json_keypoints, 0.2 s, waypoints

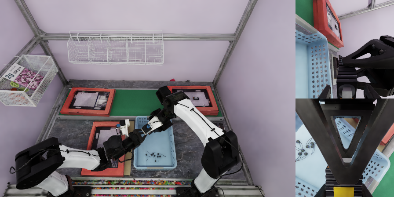R 271 -95 173, -4 43 -90, 76 60 25, 36. L 245 -56 172, 64 -77 -10, -13 -24 96, 45. Camera -108 -61 873, 63 0 -78, 0 -100 1
{"right": {"points": [276.3, -145.7, 281.0, 250.2, -111.4, 165.6, 292.6, -77.7, 179.6]}, "left": {"points": [168.3, 36.1, 184.3, 240.2, -63.4, 203.6, 248.8, -48.1, 141.2]}}

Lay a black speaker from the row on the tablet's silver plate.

{"right": {"points": [276.5, -146.0, 280.9, 254.2, -108.3, 166.9, 288.7, -80.9, 178.3]}, "left": {"points": [168.8, 35.3, 184.8, 242.8, -60.6, 189.3, 247.3, -52.5, 156.4]}}
